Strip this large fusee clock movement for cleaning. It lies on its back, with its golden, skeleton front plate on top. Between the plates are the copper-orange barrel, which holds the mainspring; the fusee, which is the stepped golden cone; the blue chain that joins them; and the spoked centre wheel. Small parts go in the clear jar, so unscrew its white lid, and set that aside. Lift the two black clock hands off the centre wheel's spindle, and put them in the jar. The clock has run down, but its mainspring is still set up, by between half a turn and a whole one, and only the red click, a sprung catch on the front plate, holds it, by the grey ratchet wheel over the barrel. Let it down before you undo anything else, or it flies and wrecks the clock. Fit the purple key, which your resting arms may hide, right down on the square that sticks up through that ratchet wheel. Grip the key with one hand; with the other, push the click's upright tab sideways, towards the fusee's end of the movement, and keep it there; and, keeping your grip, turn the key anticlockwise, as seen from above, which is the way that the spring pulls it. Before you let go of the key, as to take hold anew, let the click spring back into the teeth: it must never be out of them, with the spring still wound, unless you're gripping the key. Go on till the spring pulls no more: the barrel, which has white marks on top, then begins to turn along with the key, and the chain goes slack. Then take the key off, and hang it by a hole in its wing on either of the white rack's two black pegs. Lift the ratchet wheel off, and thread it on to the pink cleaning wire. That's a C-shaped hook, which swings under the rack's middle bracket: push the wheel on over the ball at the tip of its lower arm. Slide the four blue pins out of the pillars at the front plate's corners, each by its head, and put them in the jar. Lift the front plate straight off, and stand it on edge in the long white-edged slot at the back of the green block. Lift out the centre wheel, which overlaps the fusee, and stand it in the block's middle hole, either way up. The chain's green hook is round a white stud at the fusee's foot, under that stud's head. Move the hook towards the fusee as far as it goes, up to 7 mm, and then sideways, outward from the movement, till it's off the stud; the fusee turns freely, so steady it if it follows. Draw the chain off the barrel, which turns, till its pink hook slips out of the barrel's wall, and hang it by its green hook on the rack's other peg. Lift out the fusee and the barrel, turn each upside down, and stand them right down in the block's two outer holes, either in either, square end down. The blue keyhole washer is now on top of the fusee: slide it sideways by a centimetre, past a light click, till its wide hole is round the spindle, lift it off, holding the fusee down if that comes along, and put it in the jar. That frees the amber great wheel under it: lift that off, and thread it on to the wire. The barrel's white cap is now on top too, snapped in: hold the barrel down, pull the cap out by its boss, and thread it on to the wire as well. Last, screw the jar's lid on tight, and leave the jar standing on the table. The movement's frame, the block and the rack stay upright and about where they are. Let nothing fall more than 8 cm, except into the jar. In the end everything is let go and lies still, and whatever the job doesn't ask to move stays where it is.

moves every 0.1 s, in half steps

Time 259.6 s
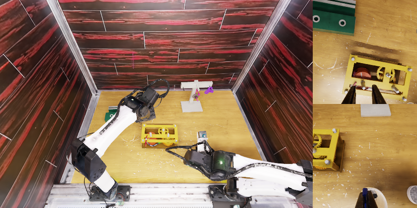C551 R552682325500567575600499501005 L486667362503590544598488518019

R517490497521510502496
R519492498520510501496
R514488503517510502496
R514488503517510502496
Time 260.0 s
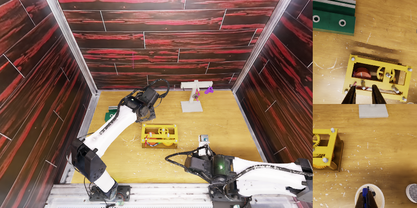C551 R553683323501564577600500499005 L486667362503590544598488518019

R514490503517508502496
R513492500516506499496
R513490505514506498496
R509486509513506500496
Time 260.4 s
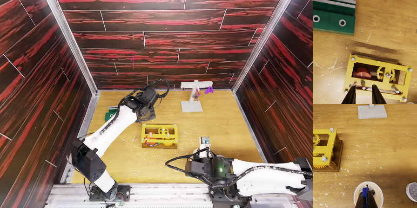C551 R554683322501562579600500499005 L486667362503590544598488518019

R508486511513506500496
R508486511512506499496
R506486510512504499496
R506486510512504499496
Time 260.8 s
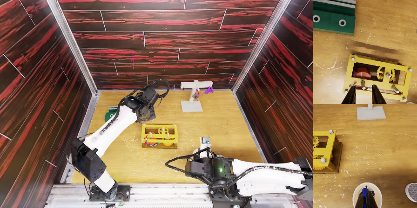C551 R554683322502560580600500498005 L486667362503590544598488518019

R504488509510504498496
R504492506507502499496
R501496503
hold
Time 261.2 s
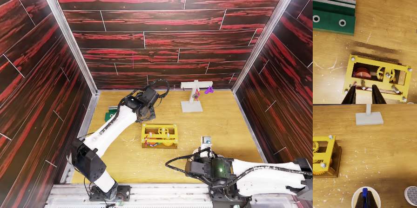C551 R555682323503557582600500496005 L486667362503590544598488518019

hold
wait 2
R500506500 L503502499500504500500
R502510501 L504502497499508502500
R502518501 L510504494498520504500
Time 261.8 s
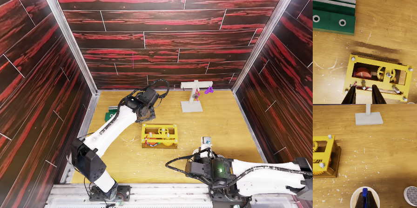C551 R556682323503557582600499496005 L486667362503590544598488517019

R501522503 L514506489497530505500
R498526504 L520510483497542505500
R497526505 L523510481497550505500
R495520504 L527508482497556505500
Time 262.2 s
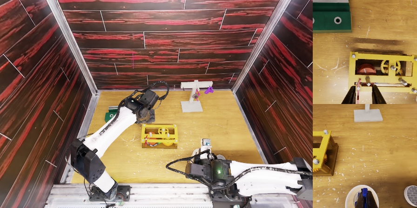C551 R556687323504557582600498497005 L486669359505591540600494501019

R494512504 L532506485498560504500
R494504504 L534508486498560504500
R495502504 L533510483498562504500
R496502503499500502516 L533510483498562504500
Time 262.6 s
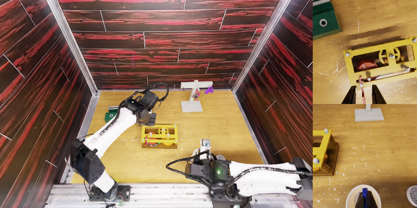C551 R556688323503557582600499497006 L489672357511593535597498474019

R498500504497500501516 L536510482498562504500
R498500504497500501512 L536512482498562504505
L537516481498562504505
R496496500 L536522478497562505505
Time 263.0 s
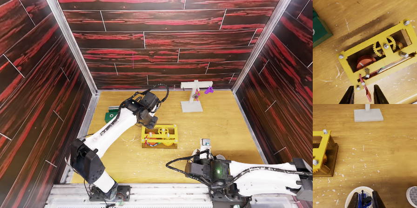C551 R556688324504557582600499496020 L491673354516594530587501450024

R496492498 L538526479495562504500
R496482498 L538530479495562506500
R496472498 L538534479493562505500
R496462498 L538542479492564507500
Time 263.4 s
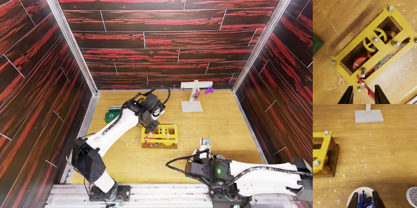C551 R556686324503557582600500497020 L494676352519595524570504429025

R499458497 L537544476492564507500
R502466496 L535546475492564507500
R502476496 L536548474490562506500
R502486496 L535550475490562506500
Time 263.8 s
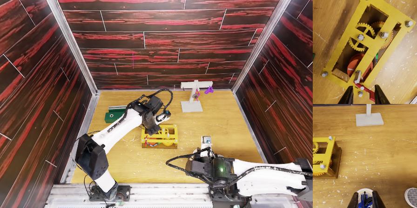C551 R555682324503557582600500497020 L497682349519597516547505412025

R502490496 L533552474490562506500
R499492497 L532552473490560506500
R499492497 L531548475491554504500
R496492498 L529544479492546503500
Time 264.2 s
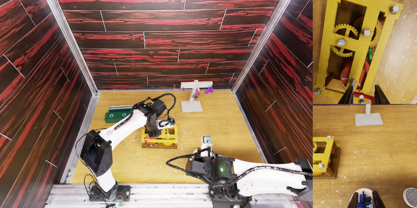C551 R556682324503557582600499497020 L499688347517598508523504403025

R496492498 L524532483492532498500
R496494498 L522528487492526498500
L524526488493524496500
L524530488492524498500
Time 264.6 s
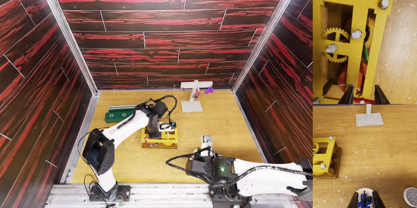C551 R555681324503557582600500497020 L500690346516599506512504401025

L525532486492524498500
L522528487492520498500
L521526486492518498500
L521524486492518498500
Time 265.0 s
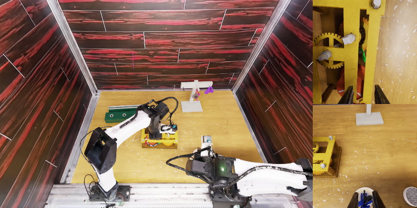C551 R555681323503558582600500497020 L501693345515599504504504400025

L518522487492514498500
L517520489491512495500
L514518489491508495500
L514516489491506495500
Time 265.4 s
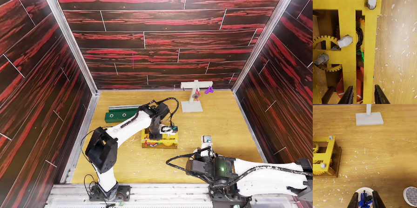C551 R555681323503558582600500497020 L502693345515599504501503400025

L514516489491506495500
L514514489491504495500
L514514491493504496500
L510508494
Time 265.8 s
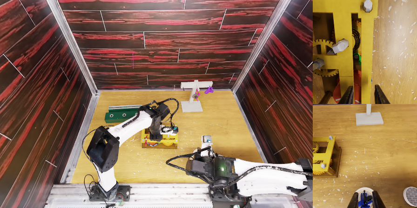C551 R555681323503558582600500497020 L503695344516599500499500400025

L506502496
hold
hold
hold
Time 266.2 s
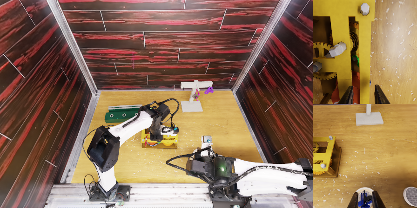C551 R555681323503558582600500497020 L504695344517599499498500400025

hold
L500504500
L500506500
L501516498
L501524498
L501520498
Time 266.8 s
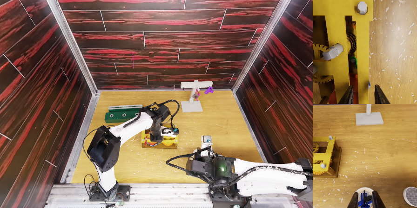C551 R555681323503558582600500497020 L504698343517599499498499400025

L502518501
L503516504
L501518503
L501516503
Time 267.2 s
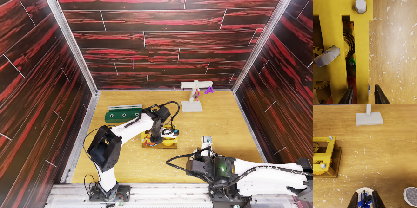C551 R555681323503558582600500497020 L504700343517599499497499400025

L501516503
L501516503
L499514502
L499512502
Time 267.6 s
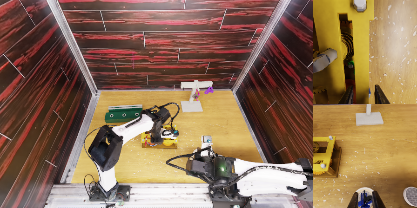C551 R555681323503558582600500497020 L504702343517599499497500400025

L499506502
L499504502
L499504502
L497504501
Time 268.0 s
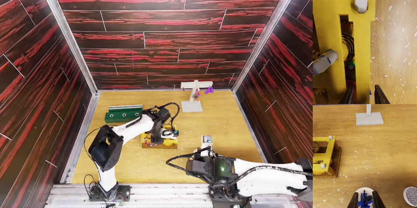C551 R555681323503558582600500497020 L505702343517598499497500400025

L497504501
hold
hold
hold
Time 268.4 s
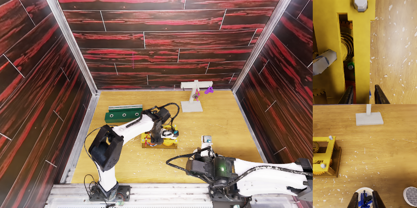C551 R555681323503558582600500497020 L505703343517599499498500400025

hold
L499500502500500500474
L499500502500500500474
L498500499500500500485
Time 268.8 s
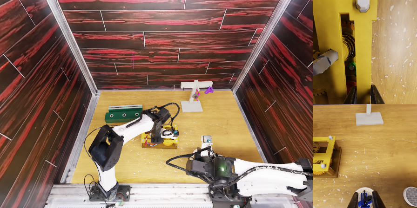C551 R555681323503558582600500497020 L505703343517599500498500400016

L496500498499502502485
L496500498499502502485
L498498499
hold
L498494499
L500490500
L500486500
L500482500
L500478500
L499474502
L499470502
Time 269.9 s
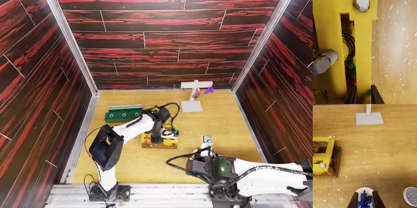C551 R555681323503558582600500497020 L505702343517599499498499400016

L499464502
L499460502
L499454502
L499450502
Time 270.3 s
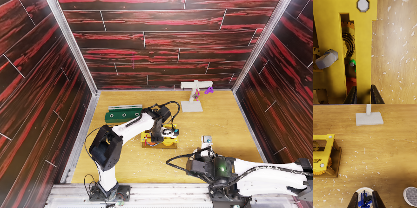C551 R555681323503558582600500497020 L505699343516599498498499400016

L499446502
L499448502
L502448505505500496490
L504452506505500494490
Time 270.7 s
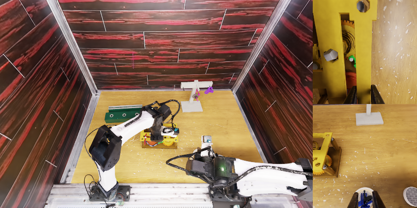C551 R555681323503558582600500497020 L504696342514599497498497400016

L505456507508500493490
L505462507508500493490
L505464507508500493490
L504464509508500493490
L504464509508500493490
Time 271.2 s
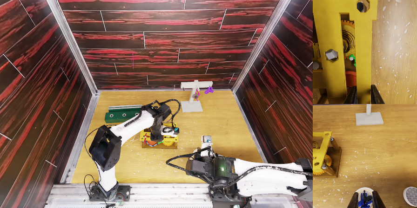C551 R555681323503558582600500497020 L504695342514599496498497400016

L504464509508500493490
L505468507508500493490
L505474507508500493490
L506482505505500494490
